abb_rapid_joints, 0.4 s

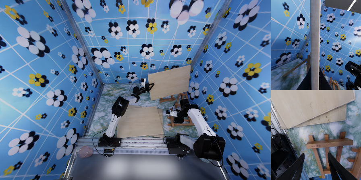R joints -7 67 50 -72 -11 -80, 181 -291 120, 5 20 -98, 96 -29 -1, 60. L joints -32 134 91 68 33 -41, 475 -105 280, 36 -87 33, -88 -19 44, 9. Camera -114 48 905, 64 3 -77, 1 -100 -3
T_ROB_R: MoveAbsJ [-6.6,67.2,50.2,-71.9,-11.5,-80.0], vmax, fine, tool0;
T_ROB_R: g_MoveTo 59.6;
T_ROB_L: MoveAbsJ [-31.9,133.7,90.5,67.8,32.6,-41.3], vmax, fine, tool0;
T_ROB_L: g_MoveTo 8.7;

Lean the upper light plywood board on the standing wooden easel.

T_ROB_R: g_MoveTo 59.8;
T_ROB_L: MoveAbsJ [-31.0,139.6,95.1,64.4,35.9,-41.6], vmax, fine, tool0;
T_ROB_L: g_MoveTo 0.0;
